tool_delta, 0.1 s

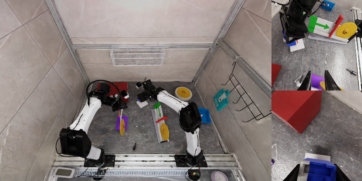R 44 758 568, -38 79 48, 77 -2 64, 59. L -75 662 415, 77 62 13, 24 -9 -97, 24. Camera 901, 0 77 64, 100 0 0

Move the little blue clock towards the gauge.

R493467475514503482459 L500500500500500500501
